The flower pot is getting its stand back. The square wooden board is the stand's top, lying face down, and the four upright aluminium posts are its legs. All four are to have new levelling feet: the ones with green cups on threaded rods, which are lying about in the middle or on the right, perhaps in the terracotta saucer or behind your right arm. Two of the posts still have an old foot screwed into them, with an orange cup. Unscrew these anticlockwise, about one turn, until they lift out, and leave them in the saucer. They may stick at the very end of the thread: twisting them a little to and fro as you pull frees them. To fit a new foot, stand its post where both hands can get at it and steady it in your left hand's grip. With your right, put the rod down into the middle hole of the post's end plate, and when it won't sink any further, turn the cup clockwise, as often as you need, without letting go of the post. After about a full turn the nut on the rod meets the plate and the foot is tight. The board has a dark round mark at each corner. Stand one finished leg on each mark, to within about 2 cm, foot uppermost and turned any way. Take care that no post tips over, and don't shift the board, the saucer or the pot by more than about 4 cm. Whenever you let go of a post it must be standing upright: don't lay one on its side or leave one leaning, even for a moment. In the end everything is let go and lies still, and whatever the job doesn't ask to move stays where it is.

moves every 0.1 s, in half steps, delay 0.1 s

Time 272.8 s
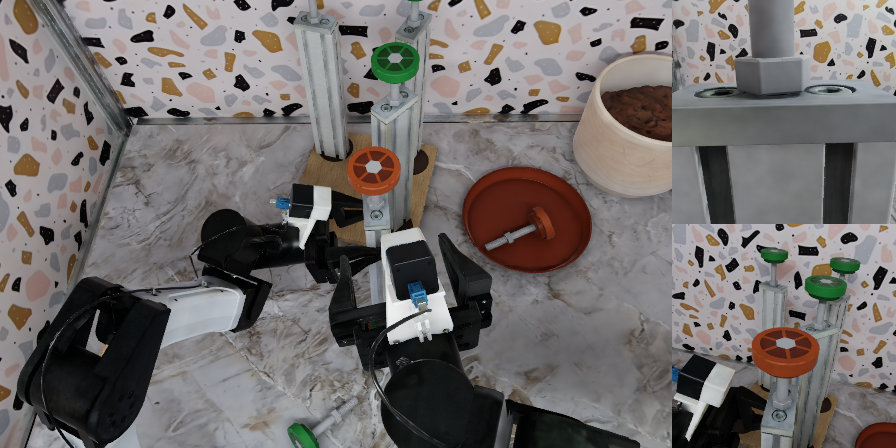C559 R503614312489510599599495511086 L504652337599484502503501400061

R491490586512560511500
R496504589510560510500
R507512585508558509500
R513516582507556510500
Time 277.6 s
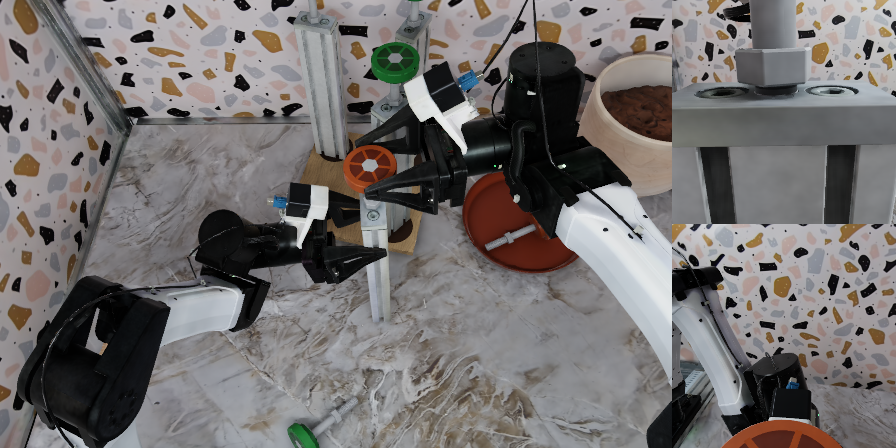C559 R498619337401504484484503599058 L503652337599484502502500400061

R502504494504490501490 L504500505
R501502496506494502490 L504500505
R501502496506494502490 L502500504
R502502497506496502490 L502500504
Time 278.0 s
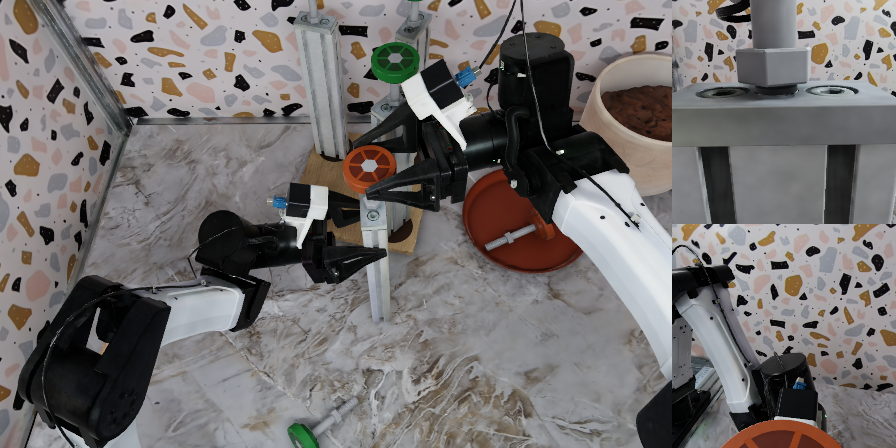C559 R498619337402504481481502598058 L503652337599484501501500400061

R502502497504496501490 L502500504
R502502497504496501490 L502500504
R502502497504496501490 L502500504
L502500504
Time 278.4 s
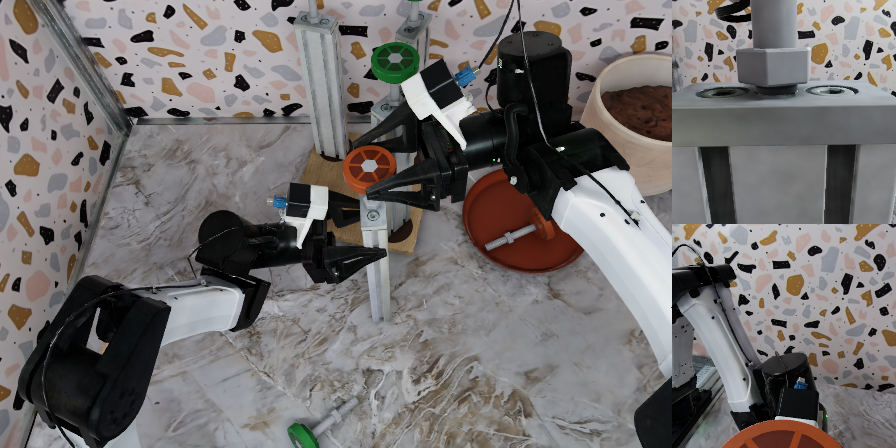C559 R498619337402504480480502598058 L503652337599484501501500400061

L502500504
L502500504
hold
hold
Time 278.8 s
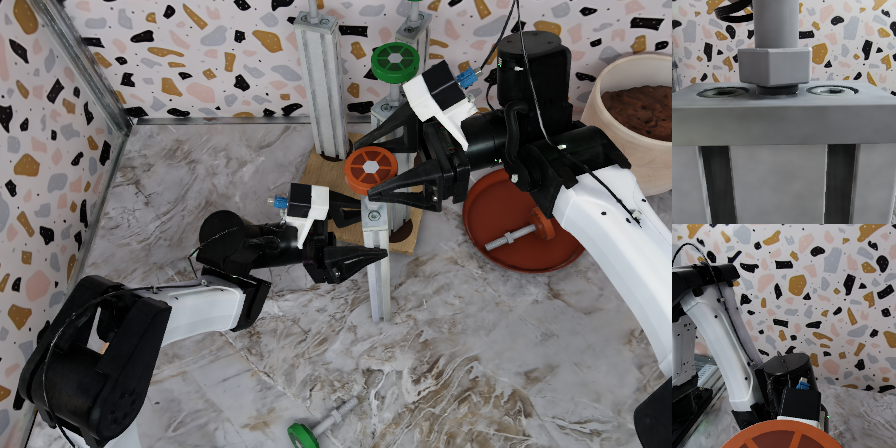C559 R498619336402504480480501598058 L504652336599484501501500400061

hold
hold
R497502500502500501531
R497502500502500501531
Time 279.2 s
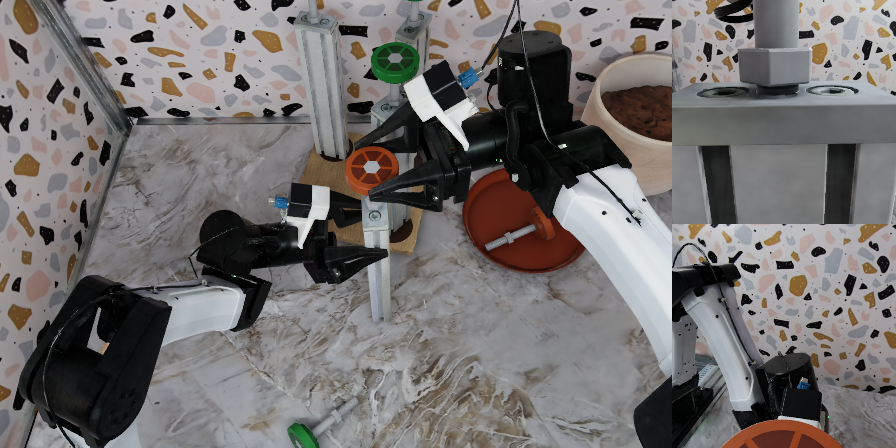C559 R498619336402504479479500598060 L504652336599484501501500400061

R497502500500500500527
hold
R498504496491500498500
R498502496491500498500
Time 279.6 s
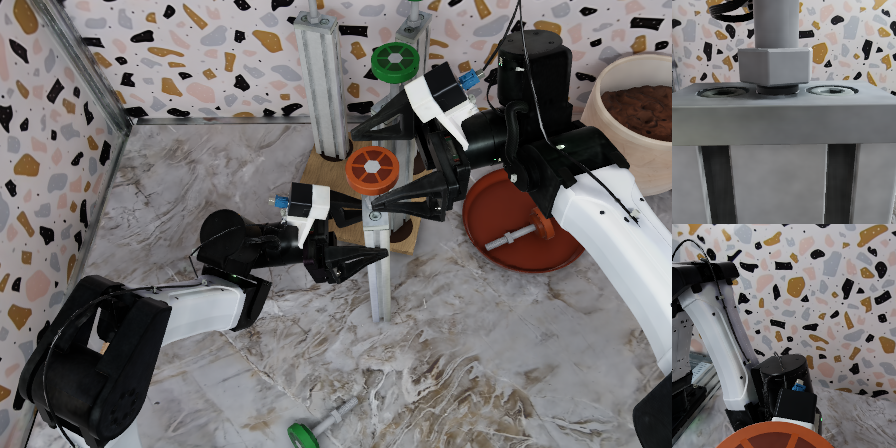C559 R498619337402504480479496598087 L504652336599484501501500400061

R500500497493500500500
R500492500498508499500
R499488502501516498500
R498482509503536502500
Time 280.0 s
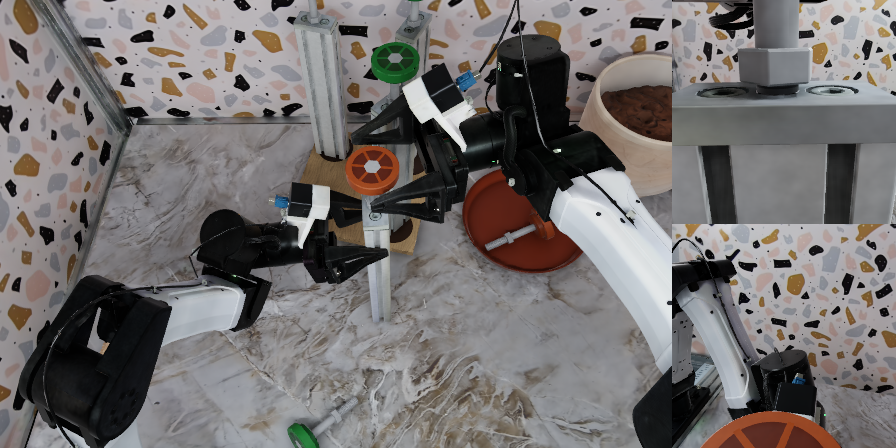C559 R498622338402504481482502598087 L504652336599484501501500400060

R500464510508554503500
R507452520512586507500
R512440534514612508500
R522452534512624507500
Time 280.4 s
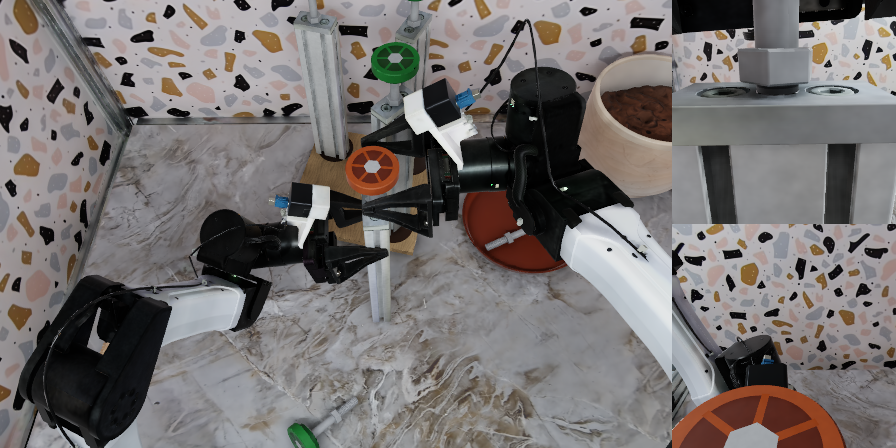C559 R498624338401507513514504599087 L504652336599484501501500400060

R532462541509628504500
R540472543508628503500
R550482543503626502500
R557482537505624504500
